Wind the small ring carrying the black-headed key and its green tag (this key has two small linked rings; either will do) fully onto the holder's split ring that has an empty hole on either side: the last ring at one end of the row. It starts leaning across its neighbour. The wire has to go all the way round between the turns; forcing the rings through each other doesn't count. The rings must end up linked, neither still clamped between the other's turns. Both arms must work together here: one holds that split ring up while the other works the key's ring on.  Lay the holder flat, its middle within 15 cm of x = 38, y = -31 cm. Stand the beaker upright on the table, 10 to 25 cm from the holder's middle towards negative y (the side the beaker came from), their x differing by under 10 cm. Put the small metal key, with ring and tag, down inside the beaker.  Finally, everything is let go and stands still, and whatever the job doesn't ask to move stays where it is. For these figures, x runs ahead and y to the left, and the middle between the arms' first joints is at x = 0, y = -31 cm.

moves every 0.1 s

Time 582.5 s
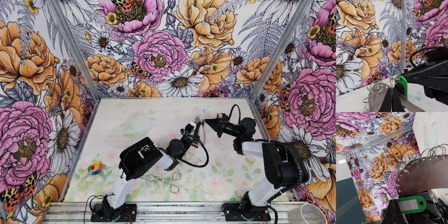C549 R546665381408496538483594469001 L541668379560471574577500437003

L499490497503501497500
L499490497503501497500
L499490497503501497500
L499490497503500497500
L499490497503500497500
L498490497503500497500
L498491497502501497500
L498490497502501497500
L499490497502501497500
L499491497502501497500
R499499500 L498491497502501497500
R499500500 L498491497502501497500
R499500501 L499491497502501497500
L499491497502501497500
L498491497502501497500
L499491497502501497500
L499490497502501497500
L499491497502501497500
L499491497502501497500
L499490497502501497500
L499491497502501497500
L499491497502501497500
L499491497502501497500
L499491497502501497500
L499491497502501497500
L499491497502501497500
L499491497502501497500
L499491497502501497500
L499491497502501497500
L499491497503500497500
L499491497503500497500
L499491497502500497500
L498491497502500497500
L498491498502500497500
L498491498502500497500
L499491497502500497500
L499491497502500497500
L498491497502500497500
L498491498502500497500
L498491498503500497500
L498491497503500497500
L499491497502500497500
L499491497502501497500
L499491497502500497500
R501499501 L499491497502500497500
L499491497502501497500
R501499501 L498491498502500497500
R502499502 L498491497502500497500
R502499502 L499491497503501497500
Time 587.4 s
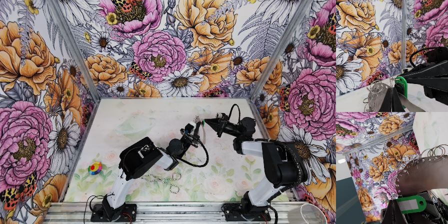C549 R546665381407496538483594470001 L541668380560470574578500437003

R502498502 L499491497502500497500
R503499502 L499491497502500497500
R503499501 L499491496502501497500
R503499501 L498492498502500498500
R503499501 L498492497502500497500
R503499501 L499492497502500498500
R503499501 L499492497502500498500
R503499501 L498492497502500498500
R503499501 L498492497502500497500
R502499501 L498492497502500497500
R502499501 L498492497502500497500
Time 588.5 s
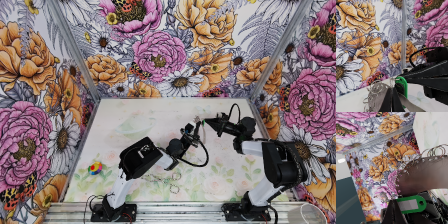C549 R546665381407496537483594470001 L541668380560470574578500437003

R502499501 L498492497502500498500
R502500501 L498492497502500498500
R502499501 L498492498502500498500
R502500501 L498492498502500498500
R502500501 L498492498502500497500
R502500501 L498492497502500497500
R502500501 L498492497502500498500
R502500501 L498492498502500497500
R501500501 L498492498502500497500
L498492497502500497500
L498492497502500498500
L498492498502500497500
L498492498502500498500
L498492498502500498500
L498492497502500498500
L498492497502500498500
L498492497502500498500
L498492498502500497500
L498492498502500497500
L498492498502500497500
L498492498502500498500
L498492498502500498500
L498492498502500498500
L498493498502500498500
L498492498502500497500
L498493498502500497500
L498492498502500497500
L498492498502500498500
L498492498502500498500
L498492498502500498500
L498493498502500498500
L498493498502500497500
L498493498502500497500
L498492498502500497500
L497492498502500498500
L497493498502500498500
L497493498502500498500
L498493498502500497500
L498492498502500497500
L498492498502500497500
L497493498502500498500
L497493498502500498500
L498493498502500498500
L498493498502500497500
L498493498502500497500
L497492498502500497500
L497493498502500498500
L498493498502500498500
R500501500 L498493498502500498500
R501501501 L498493498502500497500
R501502501 L498492498502500497500
R500503501 L498493498502500497500
R500503501 L497493498502500497500
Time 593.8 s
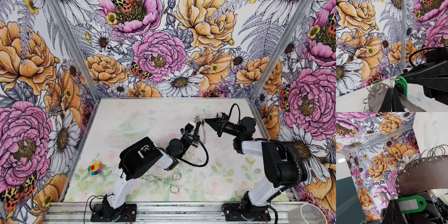C549 R546665381407495537483594470001 L541668380560470574577500437003

R501504501 L497493498502500498500
R501504501 L497492498502500498500
R501504501 L498493498502500498500
R501504501 L498492498502500497500
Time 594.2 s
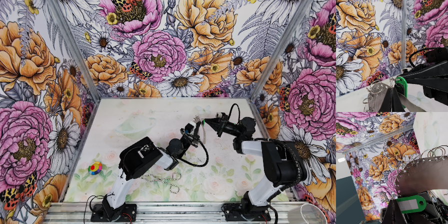C549 R546665381407495537483594471001 L541668380560470574578500437003

R501503501 L498492498502500497500
R501503501 L498492498502500497500
R501504501 L497492498502500497500
R501503501 L497492498502500497500
R501503501 L497492498502500497500
R501503501 L497492498502500497500
R501503501 L498492498502500497500
R501503501 L498492498502500497500
R501503501 L498492498502500497500
R501503501 L497492498502500497500
R500502500 L497492498502500497500
L497491498503500497500
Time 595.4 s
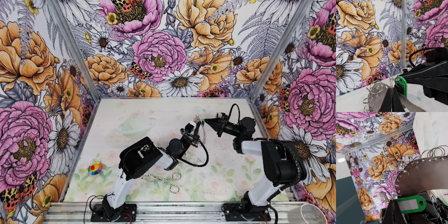C549 R546666381407495537483594470001 L541668380561471574577500437003

L497491498503500497500
L497491498503500497500
L497491498503500497500
L497491497503500497500
L498491497503500497500
L498491497503500497500
L497491498502500497500
L497491498503500497500
L497491498503500497500
L497491498503500497500
L497491497502500497500
L498491497502500497500
L498491497502500497500
L497491498503500497500
L497491498503500497500
L497491498503500497500
L497490497503500497500
L498490497503500496500
L498491497503500497500
L497490498503500496500
L497490498503500496500
L497490498503500496500
L497490497503500496500
L497490497503500496500
L497490497503500496500
L497490498503500496500
L497490498503500496500
L497490498503500496500
L497490497503500496500
L497490497503500496500
L497490498503500496500
L497490498503500496500
L497490498503500496500
L497490497503500496500
L497490497503500496500
L497490498503500496500
L497490498503500496500
L497490498503500496500
L497490497503500496500
L497490497503500496500
L497490497503500496500
L497490498503500496500
L497490498503500496500
R500501500 L497490498503500496500
R500501501 L497490497503500496500
R501502501 L497490498503500496500
R501503501 L497490497503500496500
R500503501 L497490498503500496500
R500504501 L497490498503500496500
R501504501 L497490498503500496500
R501505501 L497490497503500496500
R501506501 L497490497503500496500
R500506502 L496490498503500496500
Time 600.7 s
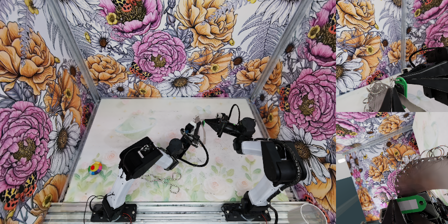C549 R547666381407495537483594470001 L541668380561471574577501437003

R500506502 L496490498503499496500
R500506502 L496489498503499496500
R500506501 L497489498503500496500
R500505501 L496489498503499496500
R500505501 L496489498503499496500
R500506501 L496489498503499496500
R500505501 L496489498503499496500
R500505501 L496489498503499496500
R500506502 L496489498503499496500
R500505501 L496489498503500496500
R500505502 L496489498503500496500
R500505501 L496489498503500496500
R500505501 L496489498503500496500
R500505501 L496489498503499496500
R500505502 L497489497503500496500
R500505501 L496490498503500496500
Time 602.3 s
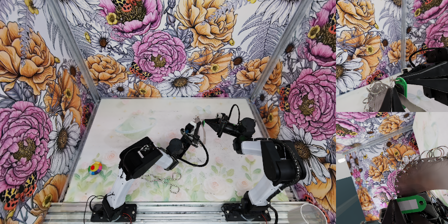C549 R547666381407495537483594470001 L541668380561472574577501437003

R500505501 L496489498503500496500
R500505501 L496489497503500496500
R500505501 L497489497503500496500
R500505501 L497489497503500496500
R500505501 L496489498503500496500
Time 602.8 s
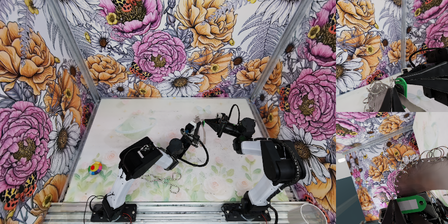C549 R547667381407495537483594471001 L541669380561472574577501437003

R500506501 L496489498503500496500
R500506501 L496489497503500496500
R500505500 L497488497504500496500
R500505500 L496487497504500495500
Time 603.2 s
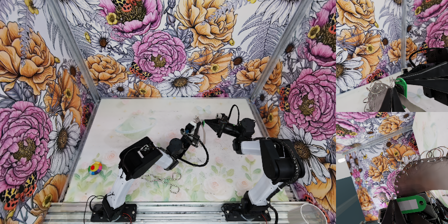C549 R547667382407495537483594471001 L541669380561473574577501437003

R500505500 L496486497504500495500
R500505500 L496486497504500495500
R500505500 L496486496504500495500
R500505499 L496486496504500495500
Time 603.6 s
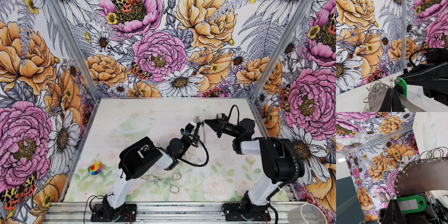C549 R547668382407495537483594471001 L541670380561473574577501437003

R499506499 L496485496504500494500
R499506499 L496485497504500494500
R499506499 L496485497504500494500
R500506500 L496484497505500494500
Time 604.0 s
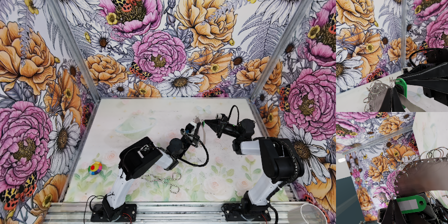C549 R547668382407495538483594471001 L541670380561474574577501437003

R500507500 L496484497505500494500
R500507499 L496484496505500494500
R499507499 L496484496505500494500
R499506499 L496483496505500494500
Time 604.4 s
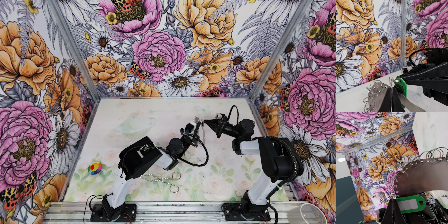C549 R547669382408494538483594472001 L541670380562474575577501437003

R499506499 L496483496505500493500
R499506499 L496483496505500493500
R499506499 L496483496505500493500
R499506499 L496483496505500494500
R499506499 L496482496505500494500
R500506499 L496482496505500493500
R500504499 L495481496505500493500
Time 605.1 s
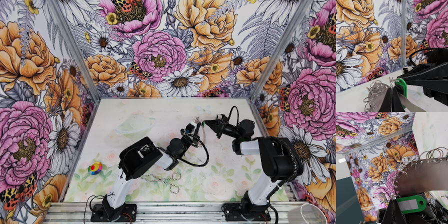C549 R547669382408495538483594471001 L541671380562475575577501437003

R500503499 L495480496506500493500
R499503499 L495480496506500493500
R500502499 L495480496506500493500
R500502499 L495480496506500492500
R500502499 L495482496505500493500
R500502499 L496484497504500494500
R500502499 L496487497503500495500
R500502499 L496489498502499496500
R499502499 L497492498501499496500
L497494499500499497500
L497496499
L498499500499499499500
L498501500498499499500
L498503501497499500500
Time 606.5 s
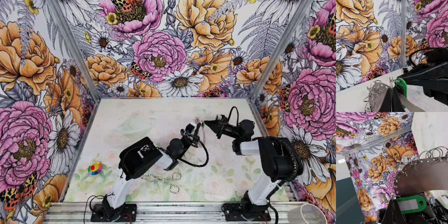C549 R547670382407495538483594470001 L541672380562476575577501436003

L498503500496499501500
R499500499 L497502500495499503500
R498499498 L497502499493499504500
R498500498 L496503499492499506500
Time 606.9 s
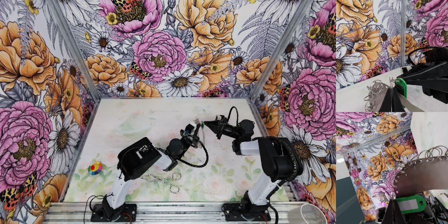C549 R546670381407496536484594469001 L541672379563479575577501436003

R497500497 L495504498491499506500
R496500496 L494504497490498507500
R496500495 L494504496490498507500
R495498494503502499499 L493504496490498507500
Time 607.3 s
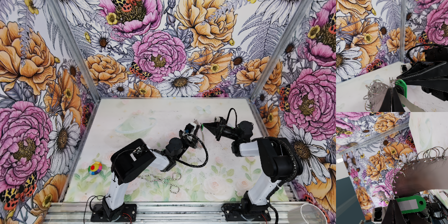C549 R545672379406496535484593468001 L539672377564488576576501435003

R494498494504502499499 L492504495490498508500
R494499494504503499499 L491505495489497508500
R494501494503503499499 L491508495488497509500
R494502495503503499499 L491509495488497509500
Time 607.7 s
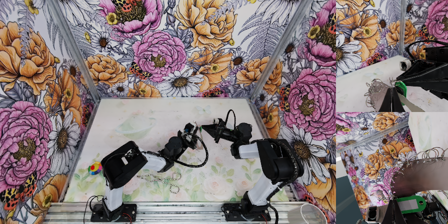C549 R543673376406497534485594469001 L537672374565498576576500435003

R495502496503503499499 L491510496488497509500
R495503496504503499499 L491510496488497510500
R496503497504503499499 L493511497488497510500
R497503498505503498499 L493512497488497510500
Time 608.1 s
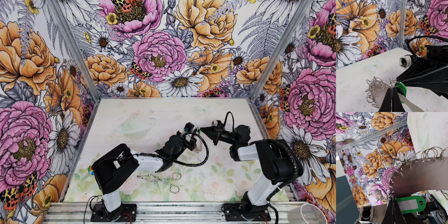C549 R541675374406497534486594469001 L536674372565510575576500435003

R499503500505502498499 L494512499488497510500
R500504502506503498499 L496513501488497511500
R502505505505503498499 L498513503487497512500
R503506506505503498499 L499515505487497512500
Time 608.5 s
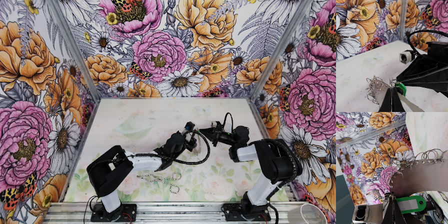C549 R540677373406498533488595470001 L535676372564520575576499435003

R504506507506503498499 L500515506487497512500
R505505508507502498499 L501514507488498512500
R507504510507502498499 L502513508488498512500
R508503511507502498499 L504512508488499511500
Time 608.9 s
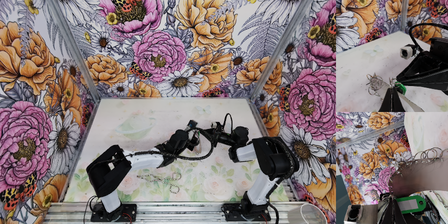C549 R541680374405499533489595472001 L536678372561532572577500436003

R509502514507502498499 L506512510489499510500
R510504516506502498499 L507513513489499510500
R511505517505502498499 L509514515490498510500
R512505517504503498499 L509515514490498509500
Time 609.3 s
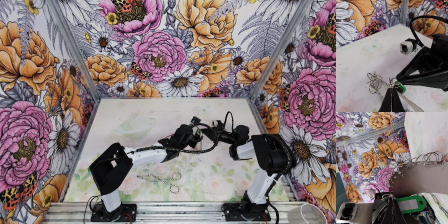C549 R544681377405499532491596475001 L538679375558541570577500436003

R512504517505503498499 L509513513491499509500
R511503517505502498499 L508513513491499508500
R511504517504502499499 L507514513492499507500
R510503516504502499499 L506514512494499506500
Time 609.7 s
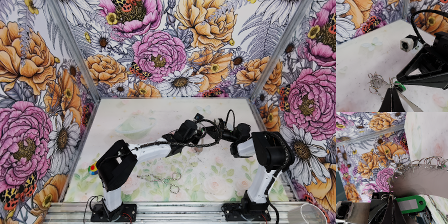C549 R547682380405499532492597478001 L541680379557546568577500436003

R508503513503502499499 L505513509495499505500
R507502512502502499499 L504513508495499505500
R508502512502503499499 L505513508495499505500
R507502512502503499499 L504512507495499505500
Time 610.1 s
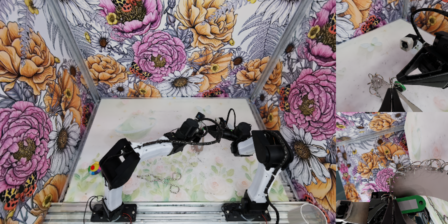C549 R548683382405499532492597479001 L543681380557547567577500436003

R507502512502503499499 L503512507496499505500
R506501512502502499499 L502512507496498504500
R506501511502503499499 L502512507496498504500
R506501511502503499499 L502511507496499504500
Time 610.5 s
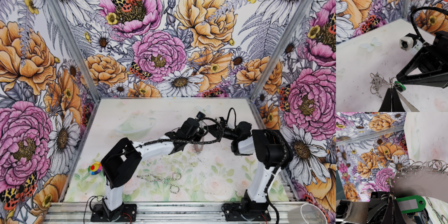C549 R549683383405500531493598479001 L544681381557547567577500436003

R505500510502503499499 L502511506496499504500
R504500510502503500499 L501511505496499504500
R504500509502503500499 L500510505496498505500
R503500508502503500499 L500510504496498505500
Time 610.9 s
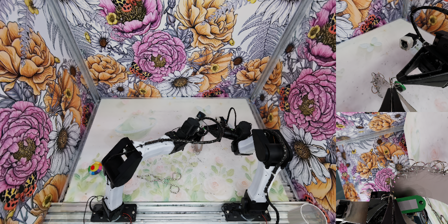C549 R549684383405500531493598479001 L544682382557548567577500436003

R504499508501504500499 L500510504497499504500
R504499508501504500499 L500510504497499504500
R504499508501504500499 L500510504497499504500
R503499508501503500499 L500510504497498504500
R503499508501503500499 L500510504497498504500
R503499508501503500499 L500509504497498504500
R504499508501504500499 L500509504497498504500
R504499508501504500499 L500510504497498504500
R504499508501504500499 L500509505497498504500
R503499508501503500499 L500510505497498504500
R503499508501503500499 L500510505497498504500
R503499508501503500499 L500510504497498504500
R504499508501504500499 L500510504497498504500
R504499508501504500499 L500510505497498504500
R504499508501504500499 L500509505497498504500
R503499508501503500499 L500510505497498504500
R503499508501503500499 L500510504497498504500
R503499507501503500499 L500509504497498504500
R503499507501503500499 L500510504497498504500
R503499507501503500499 L500509505497498504500
R503499507501503500499 L500510505497498504500
R503499507501503500499 L500510505497498504500
R503499507501503500499 L500509504497498504500
R503499507501503500499 L500510504497498504500
R503499507501503500499 L500509504497498504500
R503499507501503500499 L500510505497498504500
R503499507501503500499 L499509505497498504500
R503499507501503500499 L499510505497498504500
R503499507501503500499 L500509504497498504500
R503499507501503500499 L500510504497498504500
R503499507501503500499 L500510504497498504500
R503499507501503500499 L500510505497498504500
R503499507501503500499 L500510505497498504500
R503499507501503500499 L500509505497498504500
R503499507501503500499 L500510504497498504500
R503499507501503500499 L500509504497498504500
R503499507501503500499 L500509504497498504500
R503499507501503500499 L499512504496498505500
R503499507501503500499 L498513503495498506500
R503499507501503500499 L498515502494498506500
R503499507501503500499 L497517501493498507500
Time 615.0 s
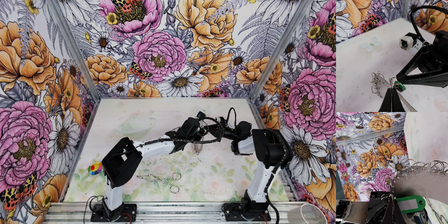C549 R549684383405500531493598479001 L544682382556548567577500436003

R503499507501503500499 L496518500493498507500
R503499507501503500499 L496520500493498508500
R503499507501503500499 L496520500493499508500
R503499507501503500499 L496519500493499508500
